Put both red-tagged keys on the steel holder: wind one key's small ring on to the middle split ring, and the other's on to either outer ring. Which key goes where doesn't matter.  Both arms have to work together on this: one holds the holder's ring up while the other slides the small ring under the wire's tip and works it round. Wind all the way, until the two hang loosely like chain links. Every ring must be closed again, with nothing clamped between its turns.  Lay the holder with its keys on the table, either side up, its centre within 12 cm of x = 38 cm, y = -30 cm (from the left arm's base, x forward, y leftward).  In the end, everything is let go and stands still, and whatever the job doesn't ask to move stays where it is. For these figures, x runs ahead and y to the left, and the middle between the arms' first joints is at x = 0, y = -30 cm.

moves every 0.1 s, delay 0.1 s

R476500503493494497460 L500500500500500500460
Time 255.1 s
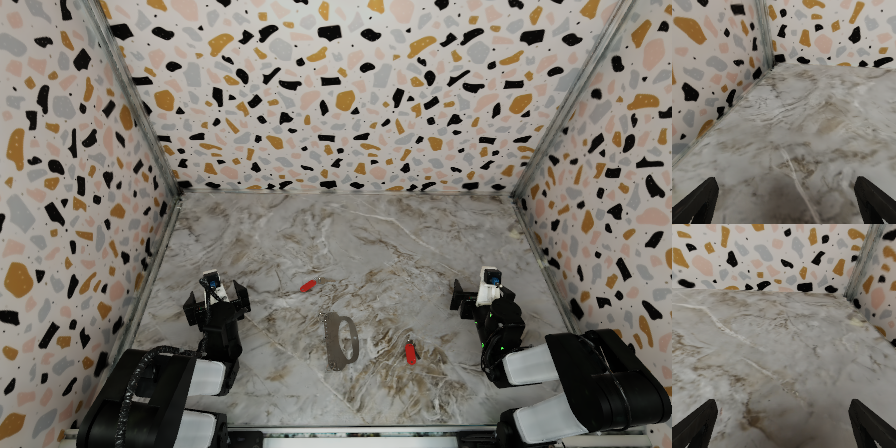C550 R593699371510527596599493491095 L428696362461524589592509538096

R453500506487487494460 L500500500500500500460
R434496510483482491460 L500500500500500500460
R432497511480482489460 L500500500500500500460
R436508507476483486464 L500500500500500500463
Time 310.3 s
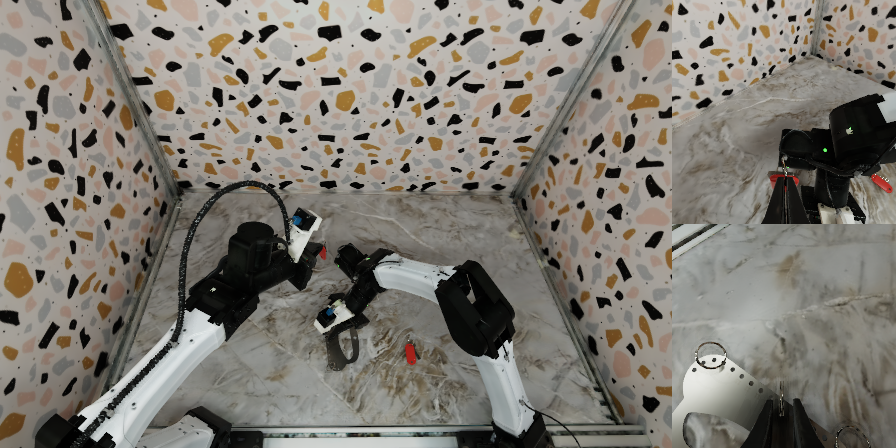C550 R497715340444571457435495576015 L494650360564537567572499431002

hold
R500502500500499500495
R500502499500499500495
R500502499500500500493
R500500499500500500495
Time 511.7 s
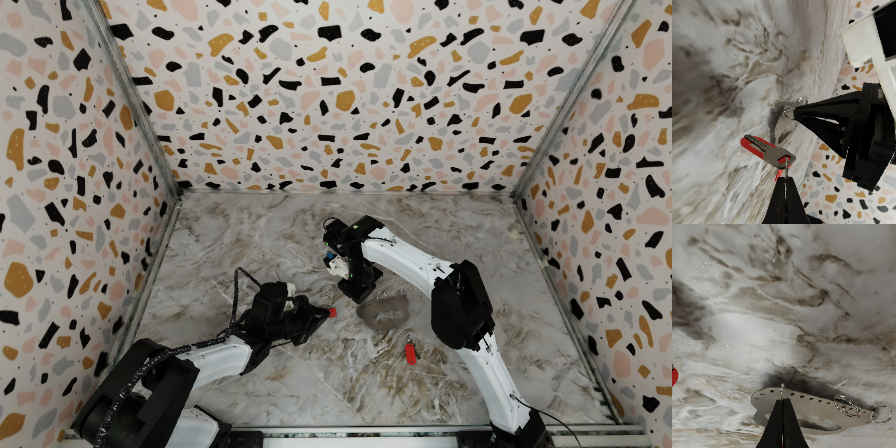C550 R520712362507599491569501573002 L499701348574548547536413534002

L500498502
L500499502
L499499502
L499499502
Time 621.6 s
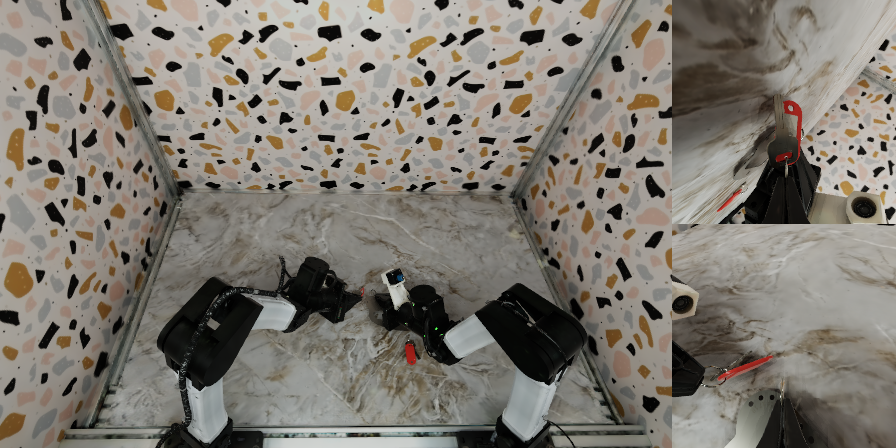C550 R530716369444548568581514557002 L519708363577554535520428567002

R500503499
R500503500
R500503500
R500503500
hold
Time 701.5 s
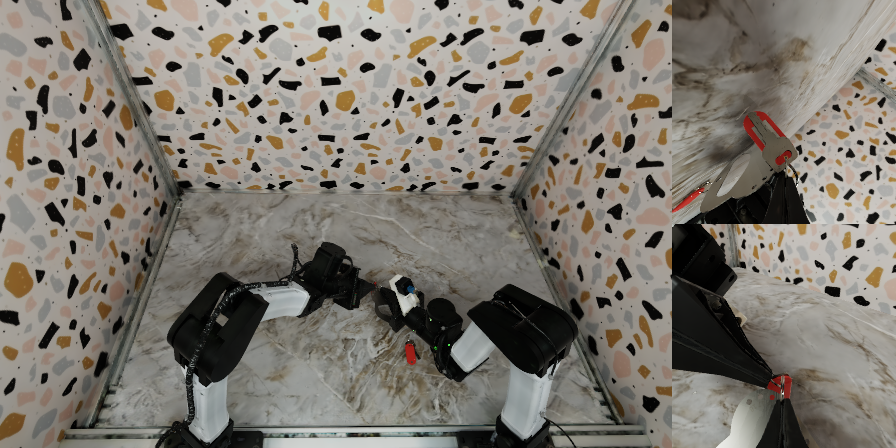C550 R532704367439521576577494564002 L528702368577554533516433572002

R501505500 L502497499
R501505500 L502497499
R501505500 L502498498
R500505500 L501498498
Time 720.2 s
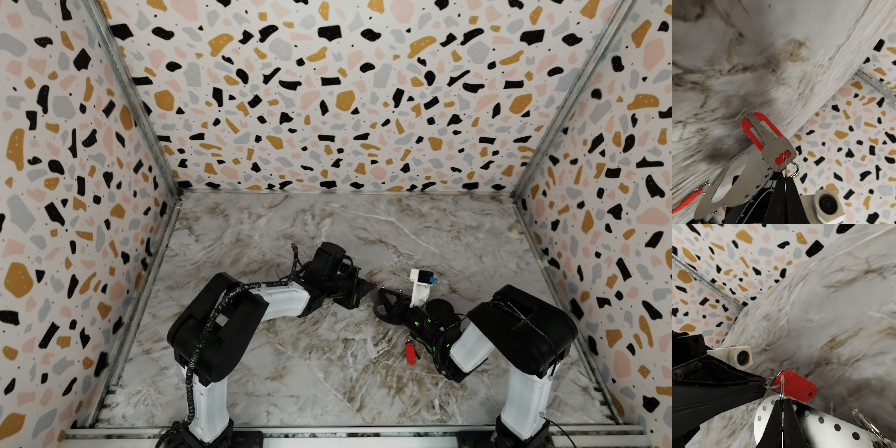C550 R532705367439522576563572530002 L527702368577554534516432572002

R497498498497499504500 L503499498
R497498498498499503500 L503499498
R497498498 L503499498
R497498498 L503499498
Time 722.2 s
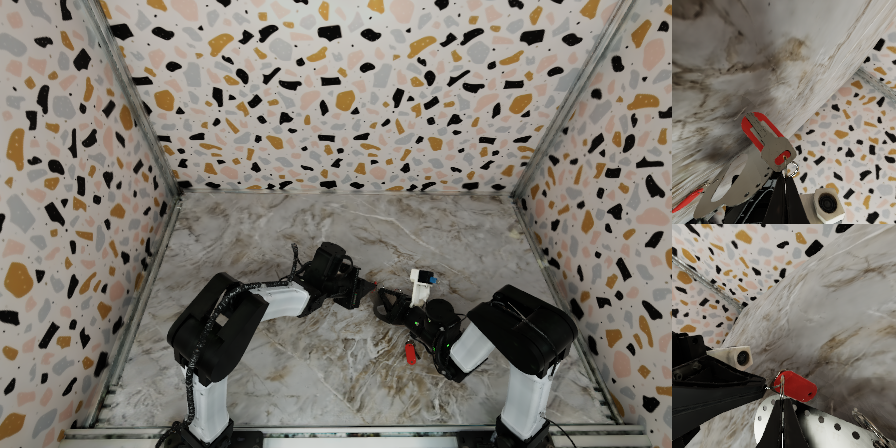C550 R532705367439522576565569532002 L528702368577554533516432572002

R500505499508496488500 L506493497501503497500
R500505498507496488500 L507493497501503497500
R500506499506496489500 L507492496501503497500
R500507499505496490500 L507492497501503497500
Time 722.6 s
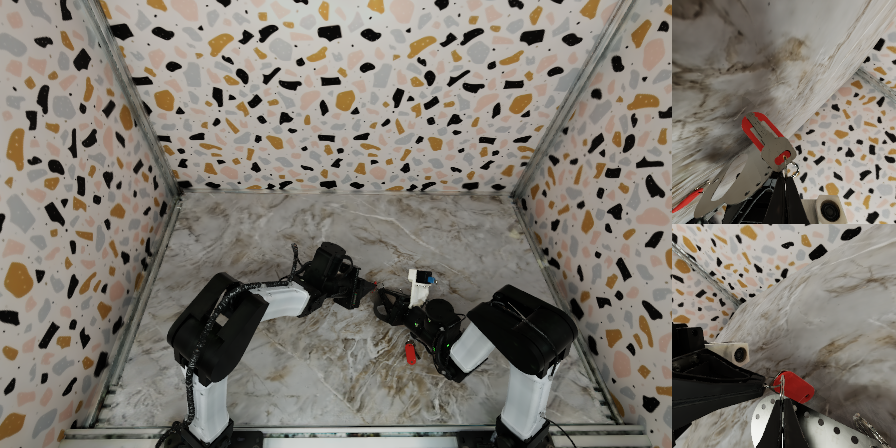C550 R532705367439522576569562537002 L528702368577554533516432572002

R500507498504497491500 L506492497501503497500
R500507498503497492500 L506492497501503497500
R500507499502498494500 L506492497501503497500
R500507498501498494500 L506492497501503497500
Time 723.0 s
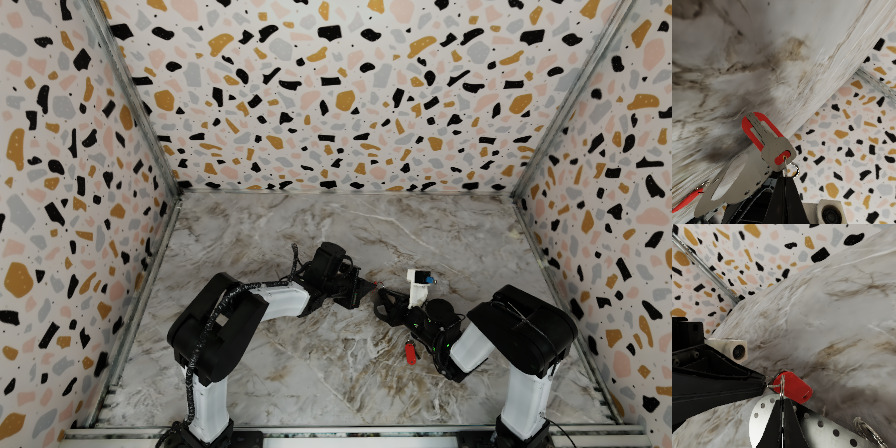C550 R532705367439522576571558540002 L528702368577554533516432572002

R500507498501498495500 L506492497501503497500
R500507499500498495500 L506492497501503497500
R500507498500498496500 L506492497501503497500
R500506498500498496500 L506492497501503497500
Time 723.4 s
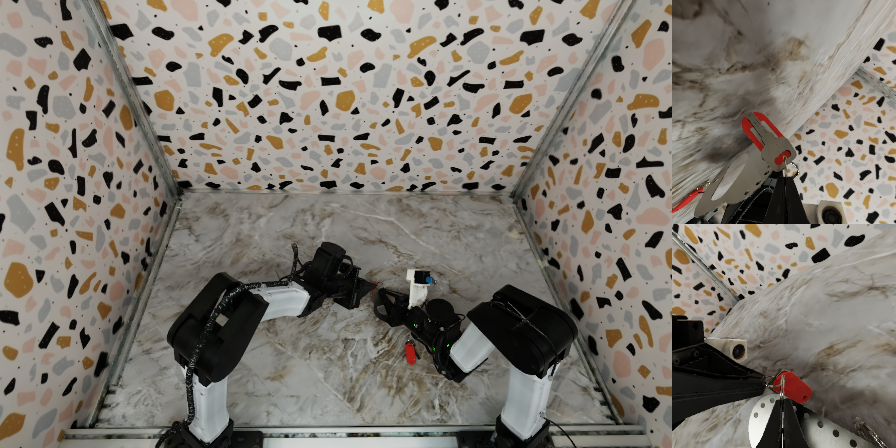C550 R532705367439522576572557540002 L528702368577554533516432572002

R500507498500498496500 L506492497501503497500
R500507498500498496500 L506492497501503497500
R501507498500498496500 L506492497501503497500
R501507499499498495500 L506492497501503496500
R501506499499498495500 L506494496501503496500
R502505500498498495500 L505495495502503496500
R503503501498497495500 L504498493502503496500
R503502502498497495500 L503502492501503496500
R503500503498497496500 L500508488500503498500
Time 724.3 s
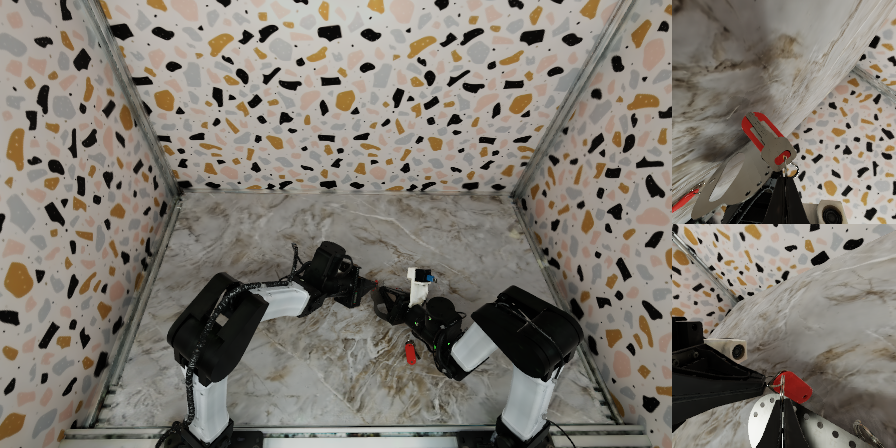C550 R533703368440522577572556540002 L528700369579551535515429569002

R503499503498497496500 L498515484498503499500
R503498503499498497500 L497518482496503500500
R502499502 L498516484495503501500
R502499501503500499500 L498515486493503502500
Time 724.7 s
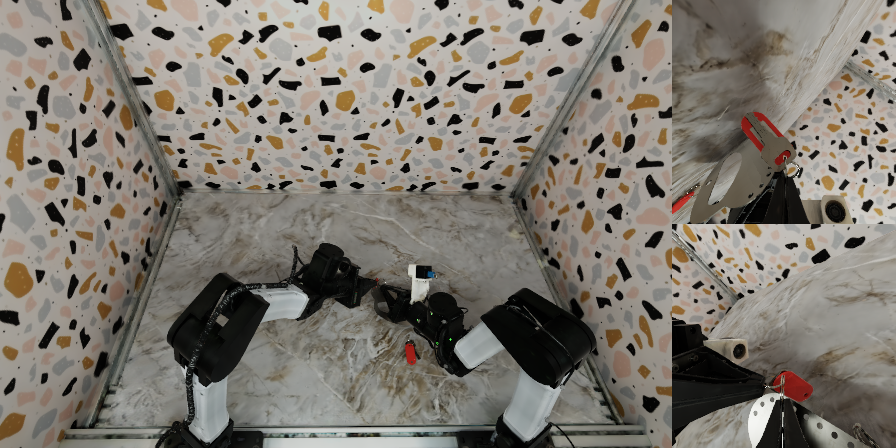C550 R533702368439524575572556540002 L528699369580548537513427567002

R501502500 L499513488493503502500
R500504498502500498500 L499511490493503502500
R501504498 L500511489493503502500
R500505497 L501510490493503502500
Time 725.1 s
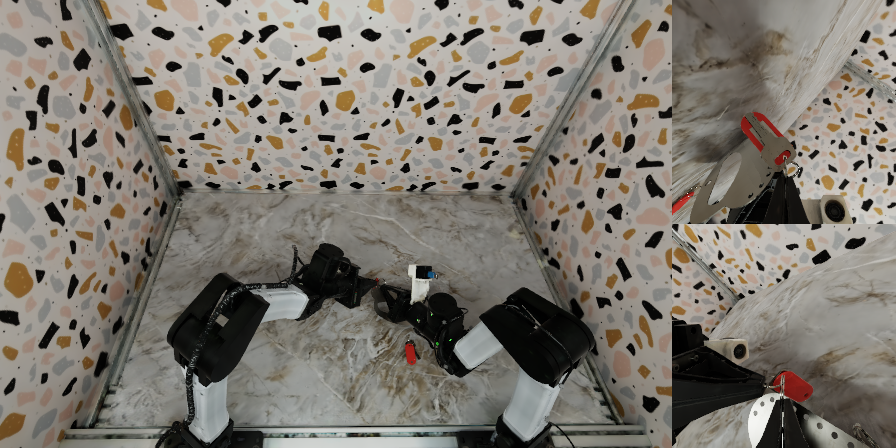C550 R533702368439524576572556541002 L528699369580548537513427567002

R500507496 L502508491493503502500
R500508495 L501507492494503502500
R500509495 L502507492494503502500
R500508496 L502507492495503501500
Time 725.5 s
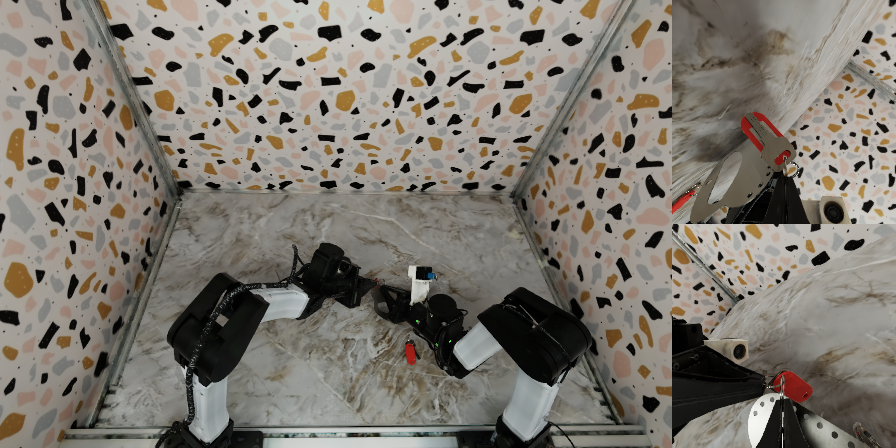C550 R533703368439523576572556541002 L528700369580549536514428568002

R500507496500499497500 L502506492495503501500
R500507496499499497500 L502506492496503501500
R500507496499499497500 L502506492496503501500
R500507496499499497500 L502506492496503501500
R500507496499499497500 L502506492495503501500
R500507496499499497500 L502506492496503501500
R500507496499499497500 L502506492496503501500
R500507497500499497500 L502507492495503501500
R500506497 L501507492495503501500
R501504498 L501509491494503502500
R501503499501500498500 L500511490494503502500
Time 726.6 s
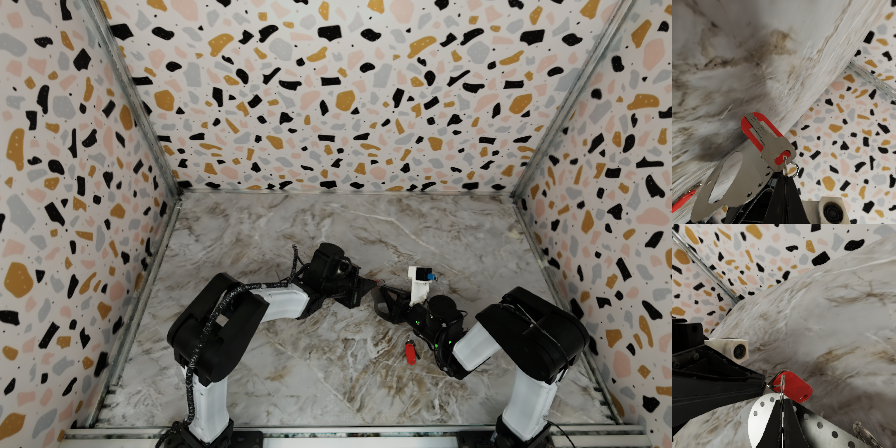C550 R533703368439523576572556541002 L528700369579549535514428568002

R502501500502500498500 L499514490493503503500
R503499501503501499500 L498517489492502503500
R502499501503501499500 L498517489492502503500
R503497502503501499500 L498518488492502504500
R503496503503502499500 L497519488492502504500
R503496503503502499500 L497520488491502504500
R503496503503502499500 L496520488491502504500
R503496503503502499500 L497520488491502504500
R503496503503502499500 L497520488491502504500
R503496503503502499500 L497520488491502504500
R503496503503501499500 L497520488491502504500
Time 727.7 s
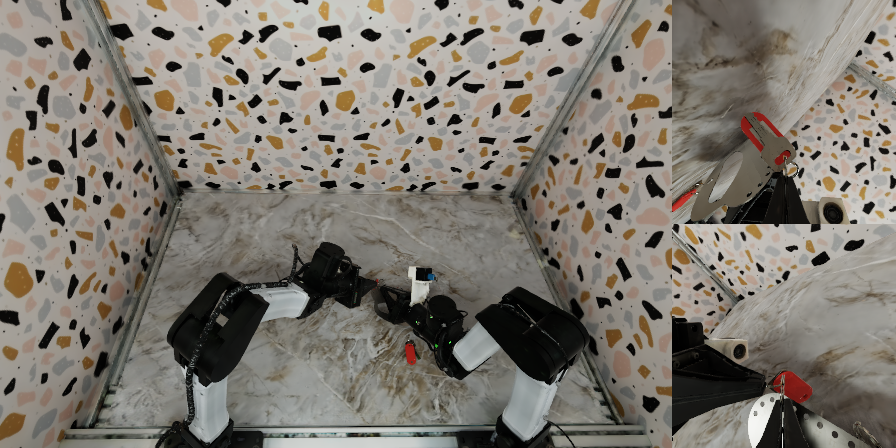C550 R533703368440523576572556541002 L528700369579550535514429569002

R503496503503501499500 L497520488492502504500
R503496503503501500500 L497519488492502504500
R502496503 L497519489493502504500
R502496504 L496518490493501503500
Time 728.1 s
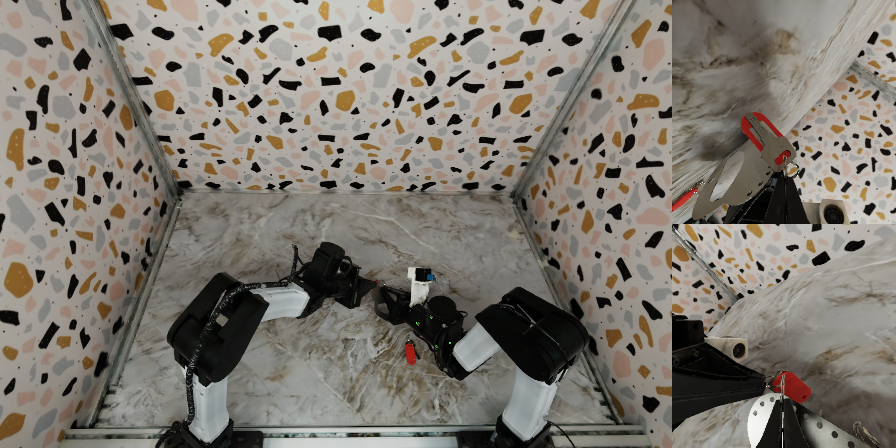C550 R533703367439523576573554542002 L528700368579551534515430570002

R502495505502502501500 L496517492494501503500
R502494505502502502500 L496516492494501503500
R502494505502502502500 L496514493495500503500
R502493505503502502500 L496514493495500503500
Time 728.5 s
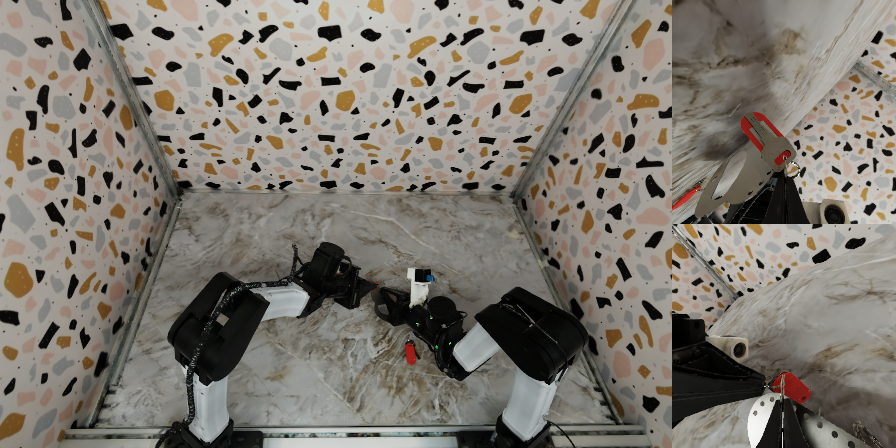C550 R533704367439524576573554542002 L528701367580551532516431571002

R502492505503502502500 L496513495496499503500
R502491505503502502500 L496512496497499503500
R502491505503502502500 L496510497498499503500
R502491505503502502500 L496509497498499503500
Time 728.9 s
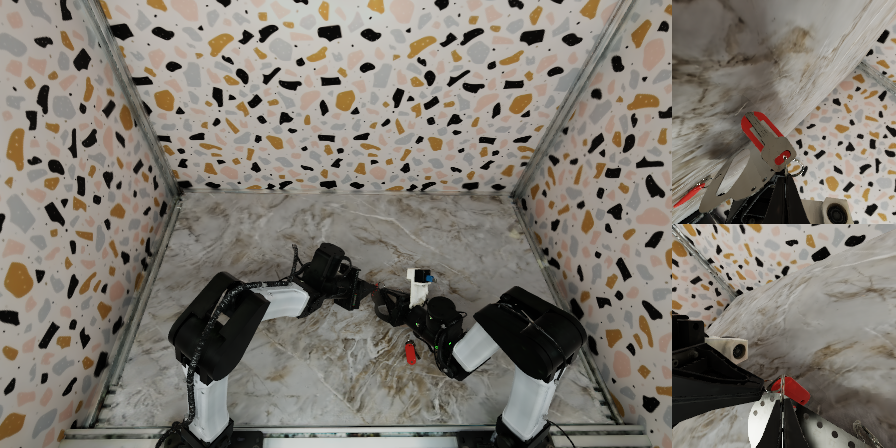C550 R533704367439524576573554541002 L528702367580552530517432572002

R501491504503502502500 L497508498498499502500
R500491503503501502500 L497507498
R500491503503501502500 L497507498
R500492503503501502500 L497507498
R500492503503501502500 L497507498
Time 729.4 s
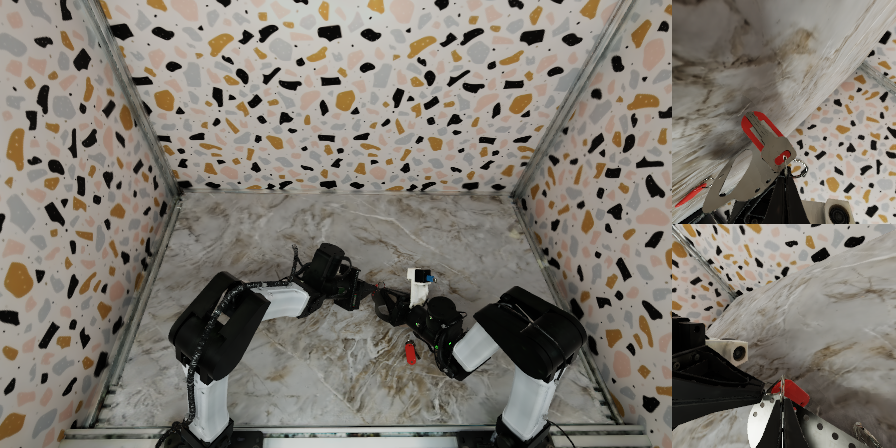C550 R533704367439523576573554542002 L528702367579552531517433572002

R500493503 L497506498
R500495502 L499504497
R500498501
R500505499 L502497501
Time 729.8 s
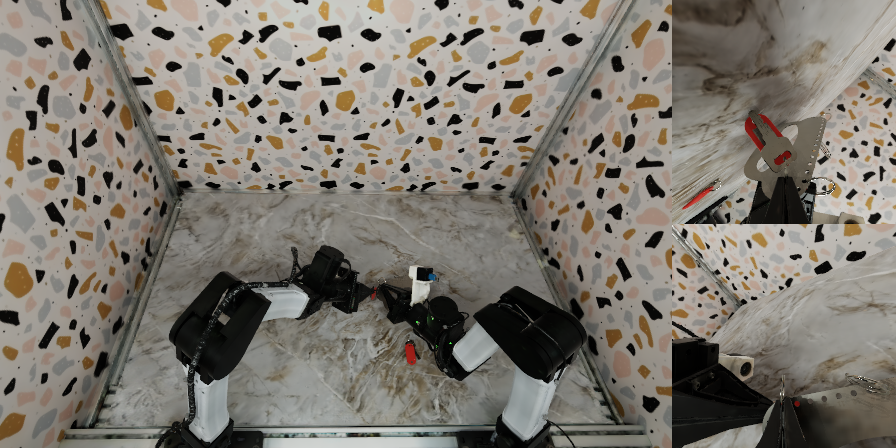C550 R533700369440517578572554544002 L527705366578555530517435574002

R501509498496500498500 L502497501
R500509498496499498500 L501497501
R500509498496499498500 L501497501
R501509498496500498500 L501497501
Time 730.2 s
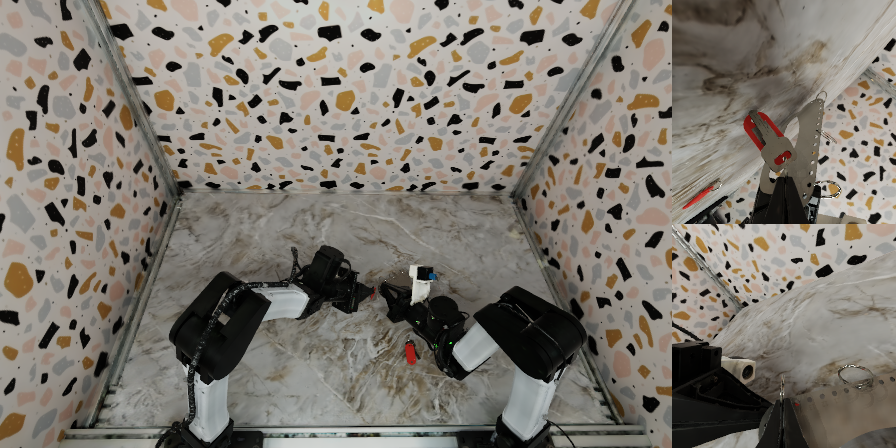C550 R533700368440518578572554543002 L527705366578555530517435574002

R500507498497499498500 L501497501
R500504498 L501497501
L501497501
L501497502
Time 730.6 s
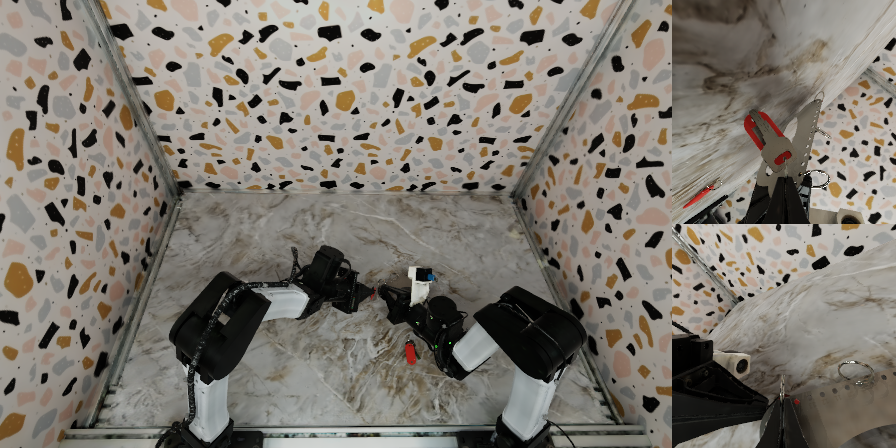C550 R533703368440522577573554542002 L527705366578555530517435574002

R499497500 L501497501
R499497500 L501497502
R499497500 L501497502
R499498500 L501497501
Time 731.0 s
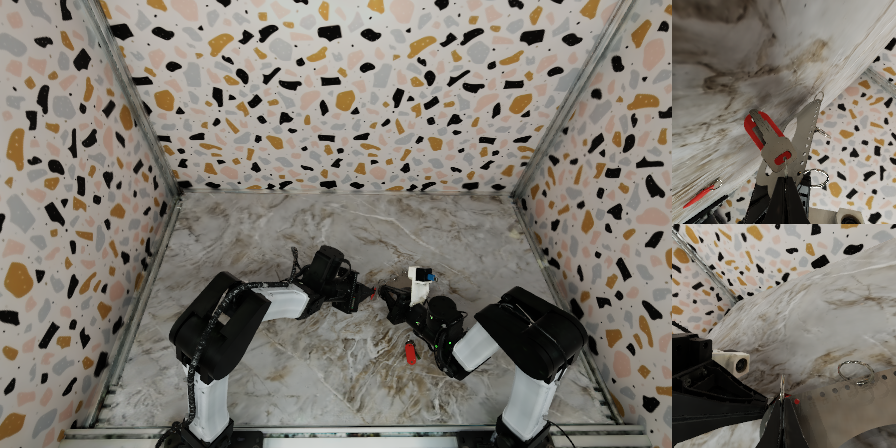C550 R533702368440522577573554542002 L527705366578555530517435574002

R500498500 L501497502
L501498501
L501498502
L501497501
L501497501
L501496501
L501494501
L498488500
L495482499
L488475496
L482468494
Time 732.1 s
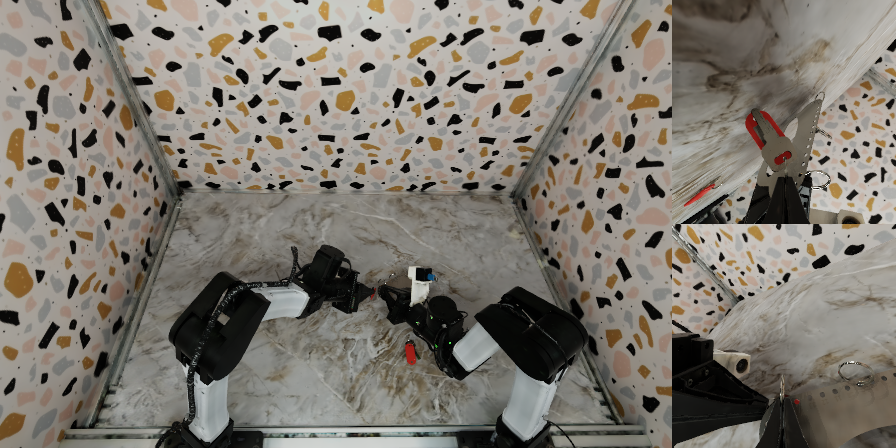C550 R533702368440522577573554542002 L526704365578556529518437575002

L478465492503500499500
L475470491503500499500
L477482489
L481492488
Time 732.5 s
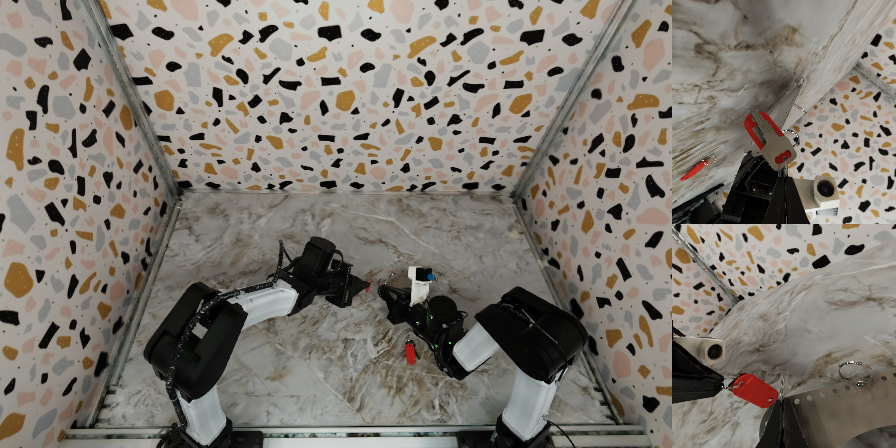C550 R533702368440522577573554542002 L521693364578554531516434573002

L487497491
L491498492
L493497494
L494496495
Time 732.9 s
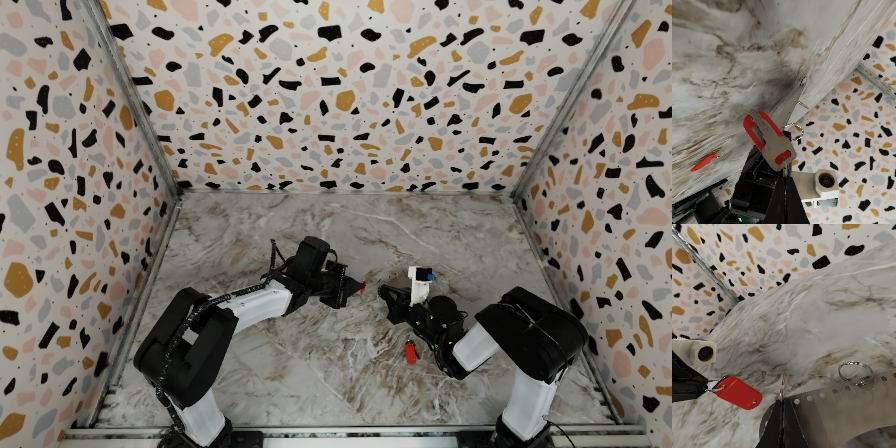C550 R533702368440521577573554542002 L519694363578555530517436575002

L494495496
L494495496
L496495498
L498497499
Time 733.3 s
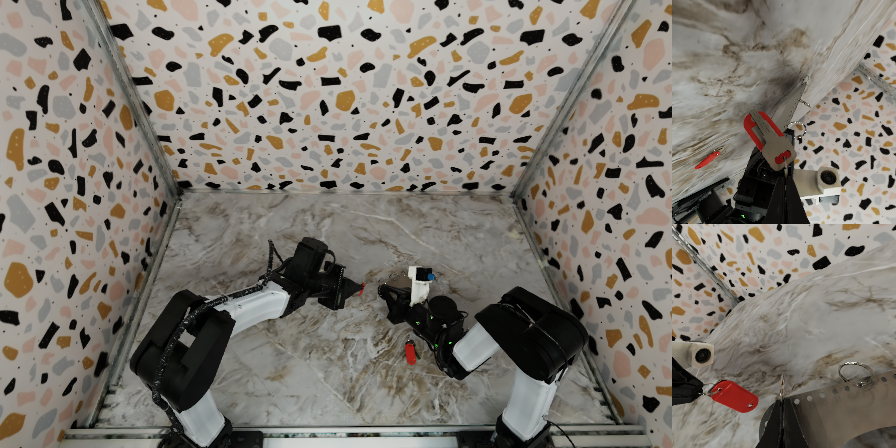C550 R533702368440521577573554542002 L518693362578555530517435574002

hold
hold
hold
L501498501
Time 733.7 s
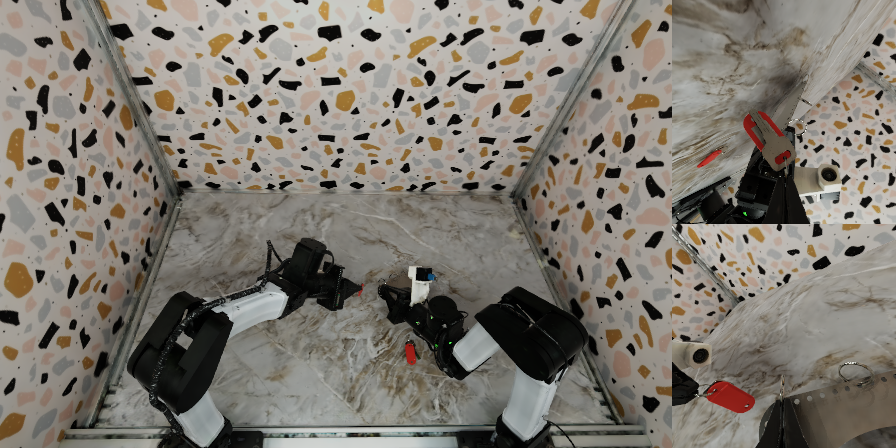C550 R533702368440521577573554542002 L518693362578554530518434573002

L501498501
L501498501
L501498501
L501498501
L501498501
L500498501
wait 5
R500506498497499498500
R500512497494498495500
R500518494490496491500
R501524492486494487500
R501526491483492483500
